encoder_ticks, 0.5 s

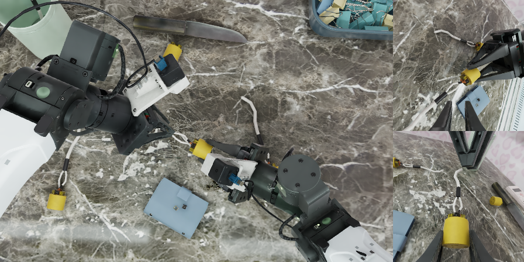R joints 32 92 27 40 -25 -27, 294 -34 99, 46 80 -38, 88 -39 25, 31. L joints -24 108 90 -56 39 26, 330 41 156, -7 -66 -75, -80 -40 44, 18. Camera 225 4 768, 16 -2 -99, -1 -100 2
2415,3093,2360,2501,1762,1738,31,1776,3281,3073,1414,2489,2341,18

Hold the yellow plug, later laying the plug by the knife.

2607,3153,2321,2661,2151,1911,0,1763,3351,3179,1275,2373,1811,17
